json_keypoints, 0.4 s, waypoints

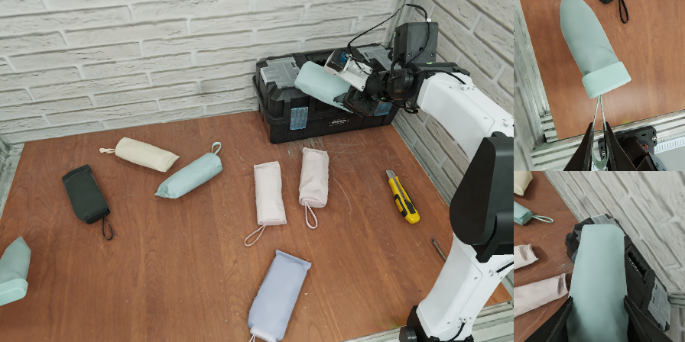R 518 -324 235, 74 32 -59, 64 -59 49, 55. L 169 393 147, 30 -15 -94, -17 -98 10, 15. Camera -41 -1 701, 61 -13 -78, -21 -98 0
{"right": {"points": [428.6, -363.4, 305.1, 493.5, -302.2, 216.5, 541.9, -346.6, 253.1]}, "left": {"points": [132.2, 410.7, 260.3, 165.9, 376.0, 149.1, 171.8, 410.2, 145.7]}}

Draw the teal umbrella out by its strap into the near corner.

{"right": {"points": [460.3, -400.5, 309.8, 552.5, -379.4, 233.8, 568.0, -403.4, 254.2]}, "left": {"points": [126.6, 417.2, 247.7, 166.5, 399.1, 135.5, 167.1, 419.1, 134.3]}}
